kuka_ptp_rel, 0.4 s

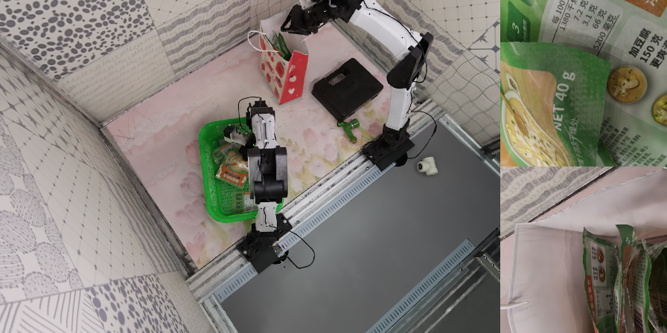R joints 13 113 122 -57 -9 45, 499 -156 277, 58 30 -75, -29 -79 -54, 30. L joints -34 107 73 -67 -19 -61, 271 188 54, 2 36 -93, 41 -85 -32, 6. Camera -15 389 1033, 24 -19 -95, -59 -81 1

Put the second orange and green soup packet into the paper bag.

R: PTP_REL {A1 7.46, A2 -2.04, A3 5.56, A4 -8.82, A5 7.13, A6 -15.77}
R: GRIP(30.2)
L: PTP_REL {A1 -1.56, A2 -1.46, A3 14.13, A4 -14.96, A5 0.33, A6 -1.54}
L: GRIP(0.0)
